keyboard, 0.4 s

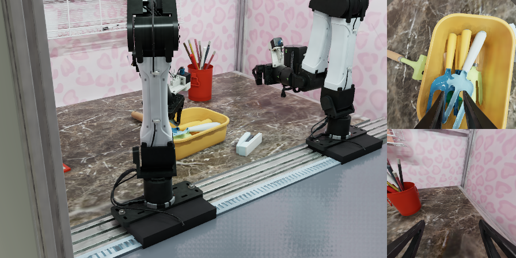R 260 433 1513, -32 13 94, 94 -4 33, 97. L -58 477 1161, 24 86 45, 83 6 -56, 32. Camera 562, 0 40 92, 100 -1 0

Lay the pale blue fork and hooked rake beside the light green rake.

L> d8 r1 s8 e9 j4 x6
